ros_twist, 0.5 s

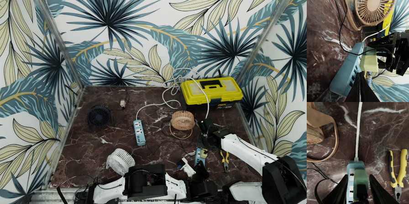R 260 -239 62, 33 -9 -94, -23 -97 1, 45. L 163 -207 40, 86 -39 -32, 19 -33 93, 0. Camera -109 59 889, 62 -2 -78, -1 -100 2

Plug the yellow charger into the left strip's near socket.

right_twist: {linear: {x: -0.065, y: 0.014, z: 0.077}, angular: {x: 0.02, y: 0.01, z: -0.04}}
right_gripper: {position: 0.046}
left_twist: {linear: {x: 0.000, y: 0.000, z: 0.000}, angular: {x: 0.00, y: 0.00, z: 0.00}}
left_gripper: {position: 0.000}
